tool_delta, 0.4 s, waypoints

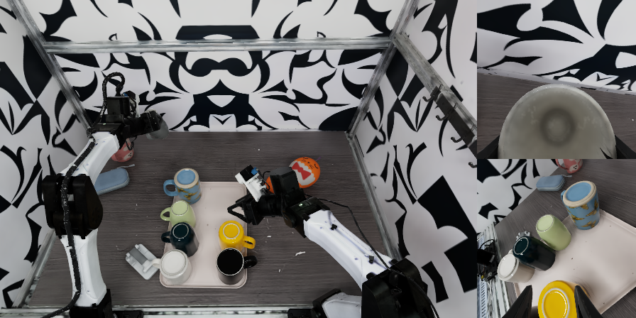R -8 711 389, -82 51 25, 49 42 77, 44. L -321 706 731, 22 59 78, 94 -35 0, 80. Camera 897, 0 78 62, 100 0 0

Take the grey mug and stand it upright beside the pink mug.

R436508480491473473501 L487445532526490531483
